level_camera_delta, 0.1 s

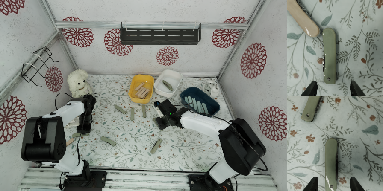R 97 735 398, -22 89 39, 87 0 49, 46. L -351 744 355, -33 94 -6, -13 1 99, 45. Camera 792, -1 77 63, 100 1 0

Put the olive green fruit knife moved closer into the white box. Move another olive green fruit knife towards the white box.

R495504500504500501499 L488494492501500501501
